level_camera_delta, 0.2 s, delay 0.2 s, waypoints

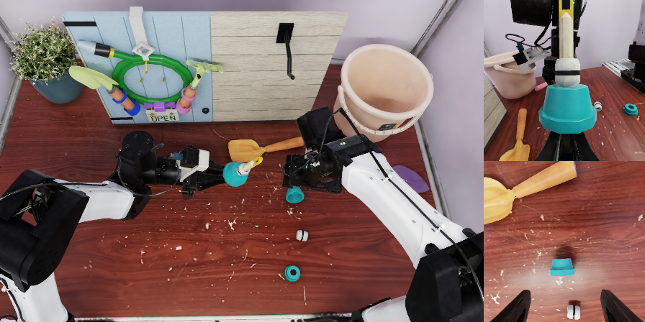R 186 756 330, -2 97 24, 100 4 -9, 68. L 8 703 312, 100 4 -3, -4 14 -99, 11. Camera 861, 5 90 44, 100 -5 0

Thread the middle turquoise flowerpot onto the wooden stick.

R490525499455496498501 L500499500500500499489
